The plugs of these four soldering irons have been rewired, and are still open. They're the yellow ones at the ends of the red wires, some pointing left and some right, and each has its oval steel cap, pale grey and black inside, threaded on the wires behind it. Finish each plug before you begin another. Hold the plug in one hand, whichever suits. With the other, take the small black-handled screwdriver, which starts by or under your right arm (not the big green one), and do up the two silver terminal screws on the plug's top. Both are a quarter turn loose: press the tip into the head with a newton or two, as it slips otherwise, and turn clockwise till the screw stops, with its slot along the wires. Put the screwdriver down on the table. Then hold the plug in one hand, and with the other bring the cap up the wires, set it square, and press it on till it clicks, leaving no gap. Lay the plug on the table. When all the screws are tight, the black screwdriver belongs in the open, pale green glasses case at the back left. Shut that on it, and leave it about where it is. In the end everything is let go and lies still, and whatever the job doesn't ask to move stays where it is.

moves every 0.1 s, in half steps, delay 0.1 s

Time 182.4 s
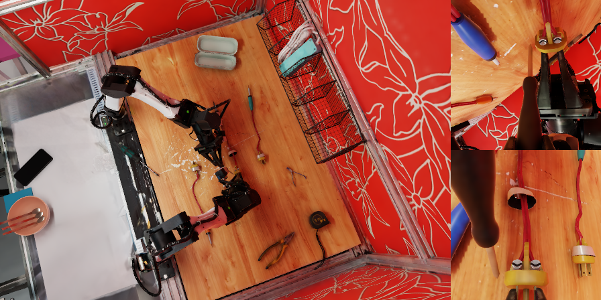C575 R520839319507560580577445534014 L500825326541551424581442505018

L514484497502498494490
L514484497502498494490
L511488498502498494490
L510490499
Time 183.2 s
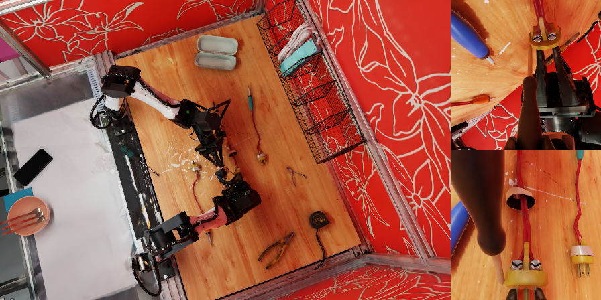C575 R520839319508559580576445534014 L501823325541550424580441505018

L503496502
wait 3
L496498502
L493496503
L486488507
L476478511
L473476518
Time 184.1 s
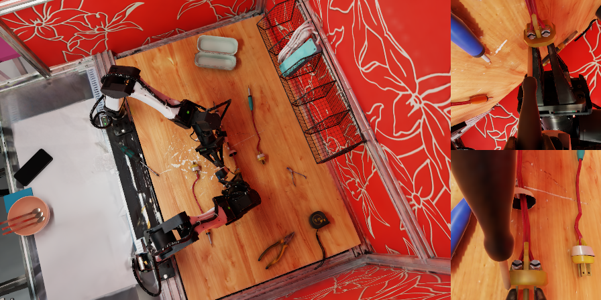C575 R520839319507560580577445534014 L502822325542550424580440505018

L471476529501500498490
L479494532
L485514533
R503498502 L487522520500502507490
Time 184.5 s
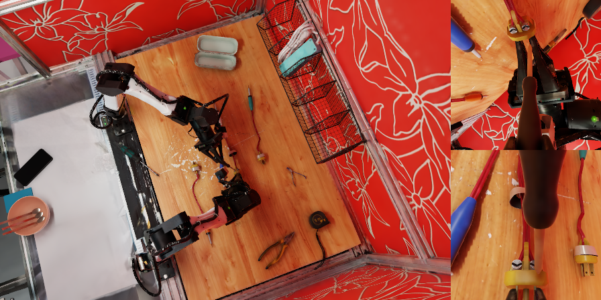C575 R520840319507560580577446534014 L502818328546548425577436506018

R502498504 L483522508500504507490
R503498502 L478522500499506509490
R503498502 L478522500499506509490
L478522500499506509490
L478522500499506509490
L478522500499506509490
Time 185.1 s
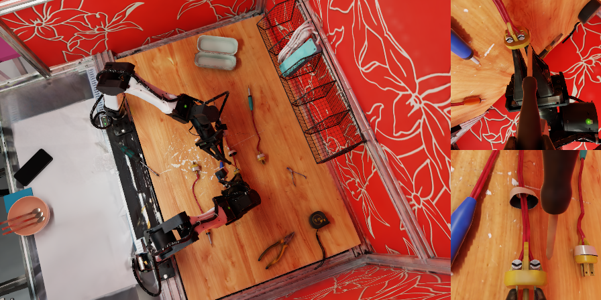C575 R520840319507560580577446534014 L503818330547548426576436507018

L481518500500504507490
L488512500499504504490
L493506500
L496504499
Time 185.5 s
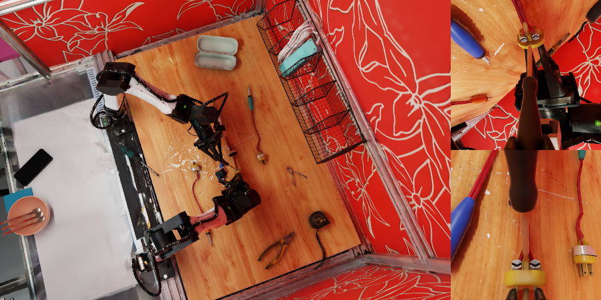C575 R520840319507560580577446534014 L500820330545549425578438505018

L497504501
hold
hold
hold
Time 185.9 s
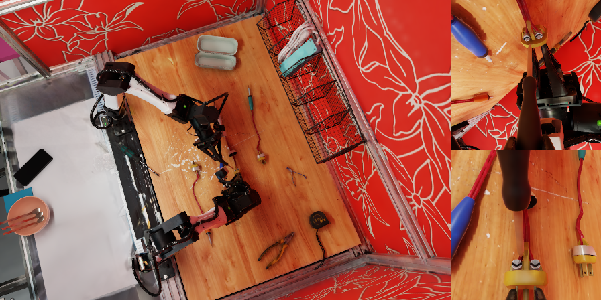C575 R520840319507560580577445534014 L500821330544549425578438505018

hold
L501504498499500502490
L505508496498500503490
L505510496
L505510496
L508504496
L508498496
L508498496
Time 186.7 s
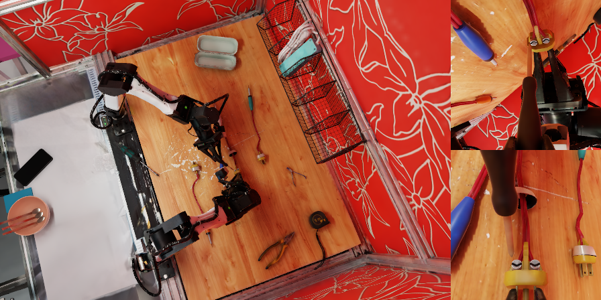C575 R520840319507560580577445534014 L500823330542550425580440505018

L508496496
L508494496
L508494496
L508494496
L508494496
L507492497
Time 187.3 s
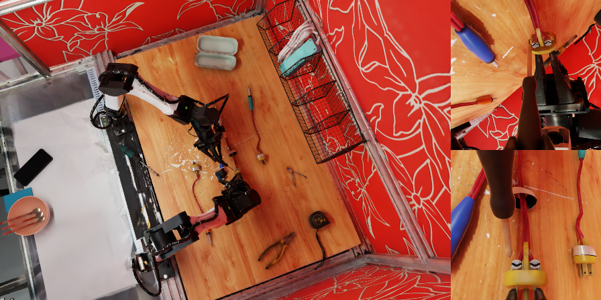C575 R520840319507560580577445534014 L500823329542550425580440505018

L507490497
L504490498
L504492498
L504494498
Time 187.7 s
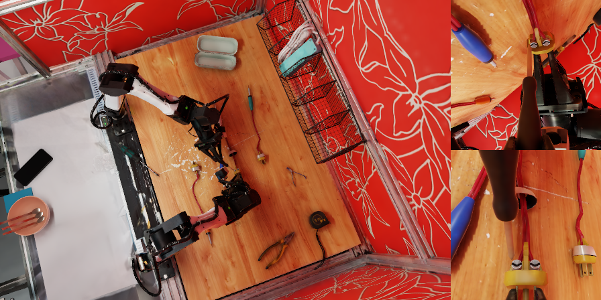C575 R520840319507560580577445534014 L500823329543550424580440505018

L503494499
hold
hold
hold
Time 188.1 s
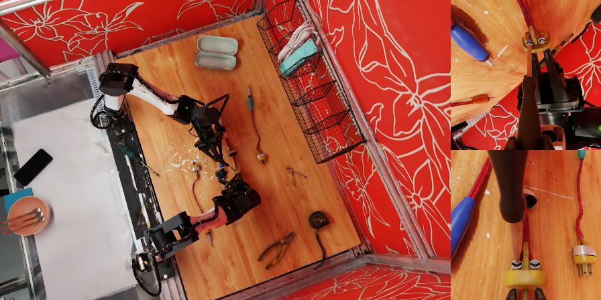C575 R520840319507560580577445534014 L501822329543549424579439506018

hold
L503504499
L507508497
L507508497
L504506498
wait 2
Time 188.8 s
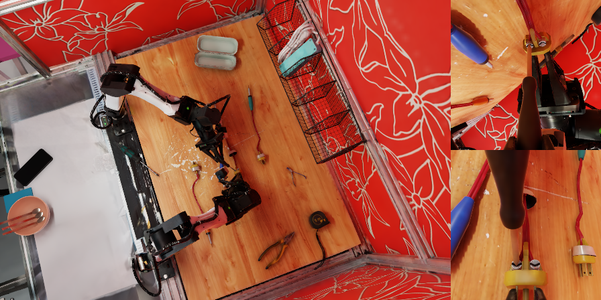C575 R520840319507560580577445534014 L502823329543549424579439506018

hold
L504506498
L508510496
L507508497505506496490
L506506499512514493490
R496496502 L502504501525528488490
R494496506 L497506501535540483490
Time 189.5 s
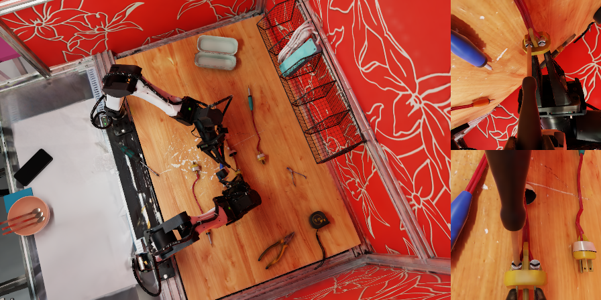C575 R521840318509561579577445533014 L503824328540551424579439500018

R491496506 L494506501543548478490
R488496507 L490508501547554476490
R488498507 L489508502548558474490
R487498506 L488510504549558473490
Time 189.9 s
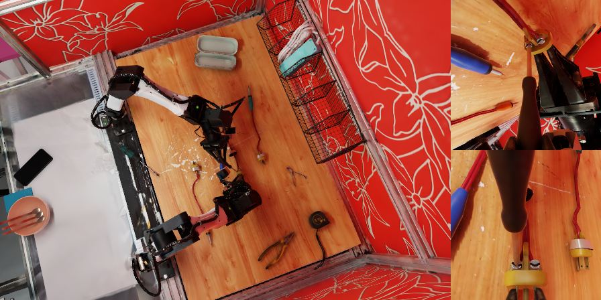C575 R522840318510560579577445533014 L504823328527563427571436471018

R488498504 L490510508549558473490
R488498504 L488510507550558471490
R489498502 L489510505550560471490
R489500502 L491510506551560469490
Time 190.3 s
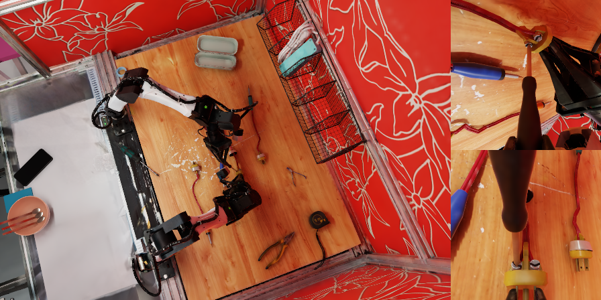C575 R521840319509560579576444533014 L504822328516576436554439441018

R492500502 L491510506550562471490
R492500502 L494508506550562471490
R493500500 L496508507550562471490
R494500501 L497508505550562471490
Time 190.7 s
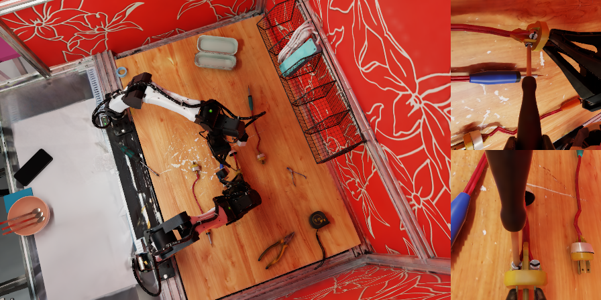C575 R521840319508560580577445533014 L503822327509587452528451417018

L498508506550562471490
L501508506549562473490
L504506505549560473490
L504506505548560474490
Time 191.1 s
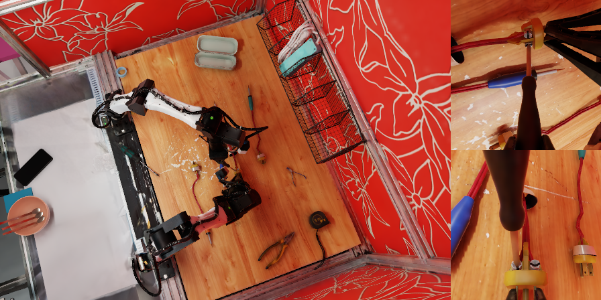C575 R520840319507560580577446534014 L502822327508595470500470405018

L505506503541554477490
L507506504535546480490
L501498506525536483490
R504500498 L496490507522530485490
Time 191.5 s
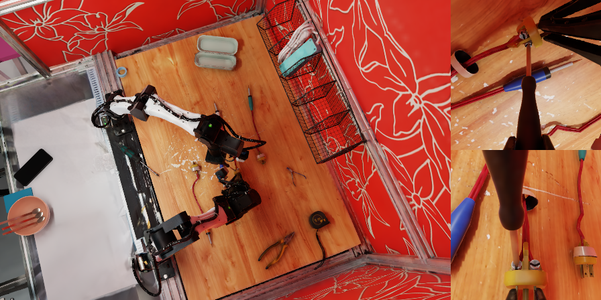C575 R520840319507560580577446534014 L501822327510598484479486403018

R505500496 L489482509515522488490
R505498496 L482472512510514492490
R505498496 L475464512506510494490
R509498497 L471456515504508493490
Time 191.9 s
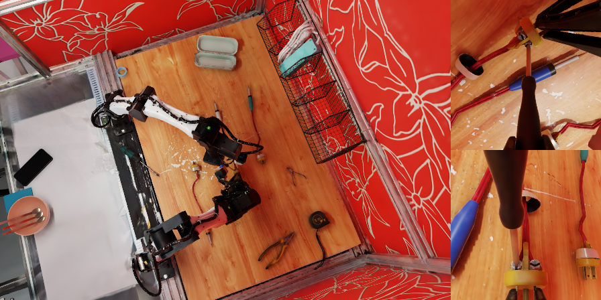C575 R519840320505559580577446534014 L500823327512599488470492405018

R511500495496504495500 L472458513503506495490
R514502493496506495500 L476460511503506495490
R515502491494506494500 L478466512494494501490
R515502491494506494500 L474472514486482507490
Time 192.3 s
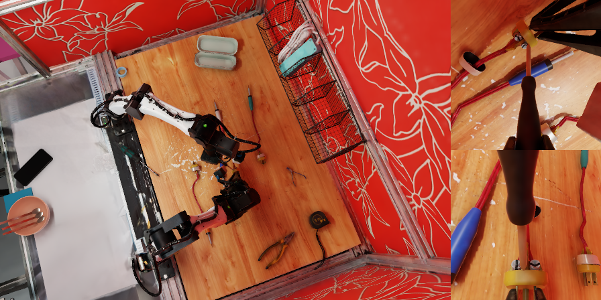C575 R518839320504558581577446535014 L499819327514598487469492405018

R515502491496506495500 L475468517467462517490
R514504493495506497500 L475462517454444522490
R511504495497504498500 L485458519443432525490
R507502497 L488458514439428527490
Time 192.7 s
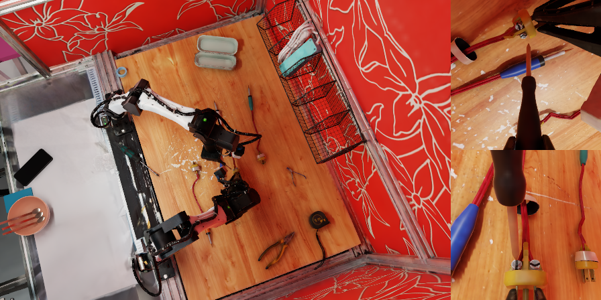C575 R519840320506560580577446535014 L498818330510596473492473404018

R506500499 L493462500435428529490
L498466492434428528490
L502474487432428527490
L504478486432426527490
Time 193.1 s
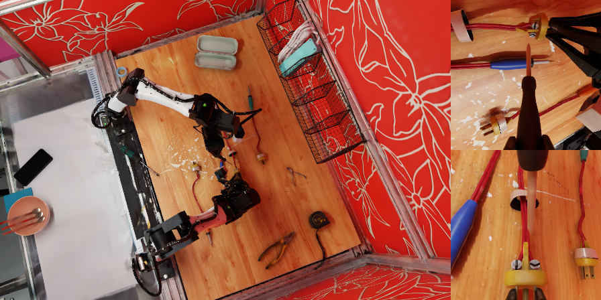C575 R519840319507560580577446535014 L498818332511586449532449420018

L511476483430426526490
L518472483430426523490
L521470483429426520490
L523468487429424520490
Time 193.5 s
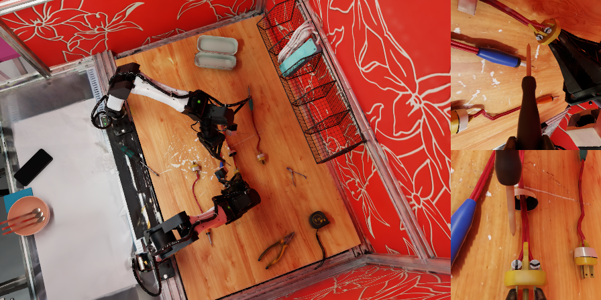C575 R520840319507560580577446534014 L498821332522570432565438456018

L528464487433430518490
L531460489438434514490
L532458492455454506490
L524460492469472499490
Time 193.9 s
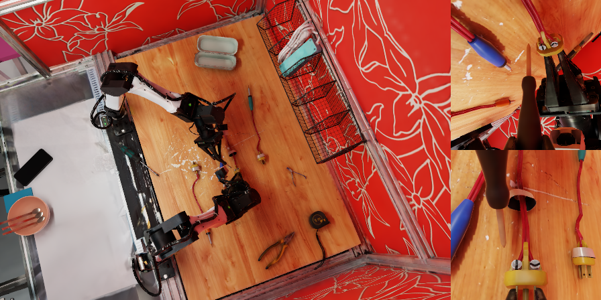C575 R520839320507560580576445534014 L499824331536557426580440493018

L521462497483486493490
L510476499492492494490
L499488502497496498490
L493494503
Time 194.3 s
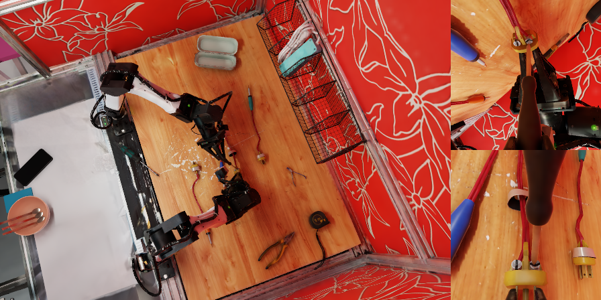C575 R520839320507560580577446534014 L503820330543549424579439506018

L492496504
L492496504
L492498504
L491498503
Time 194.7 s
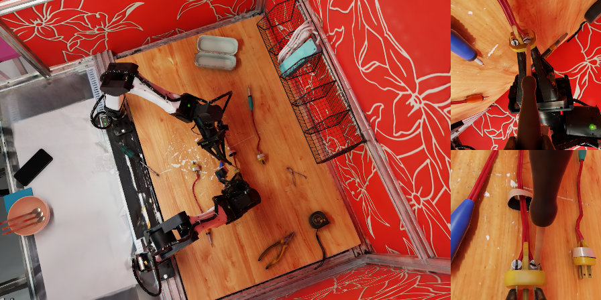C575 R520839320507560580576446534014 L503820330543549424579439506018

L493496503
L496490502
L502490501
L502496501
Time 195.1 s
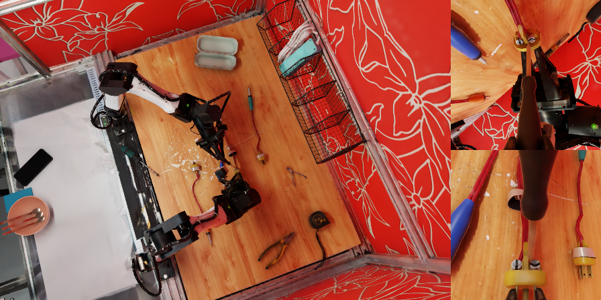C575 R520839320507560580576445534014 L502819330544548424579439506018

hold
hold
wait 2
L501506498498500499490
L503506499
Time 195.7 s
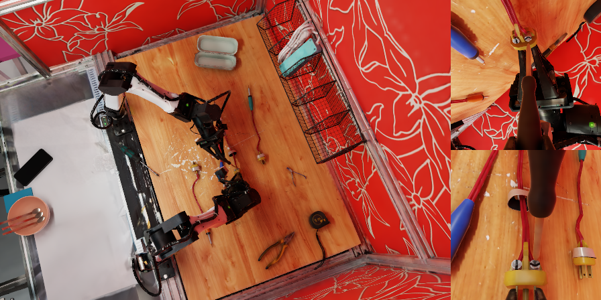C575 R520839320507560580576445534014 L503819331544548424578438507018

L504508498
L504506498
L501508498
L501508498
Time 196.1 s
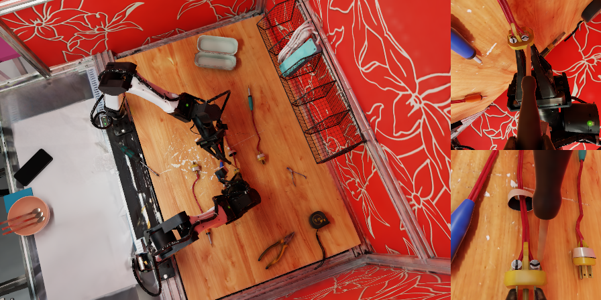C575 R520839320507560580577446534014 L503819331545547424578437507018

L501510498
L501510498
L501510498
L501510498
L500510500
L500510500
L498508499
L498504499
hold
